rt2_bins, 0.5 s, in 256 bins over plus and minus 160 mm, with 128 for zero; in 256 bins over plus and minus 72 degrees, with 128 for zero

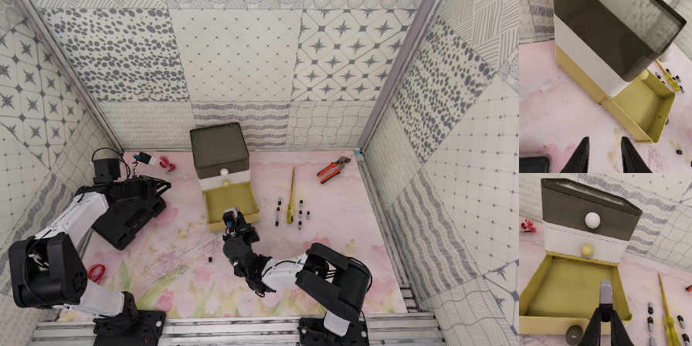R 300 -5 153, 97 16 -18, 20 -94 28, 10. L 395 262 184, 58 -61 -55, -50 -79 36, 31. Camera -91 -79 908, 61 2 -79, 4 -100 1

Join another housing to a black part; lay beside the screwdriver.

0 139 37 124 116 185 109 255 162 205 109 174 172 144 166
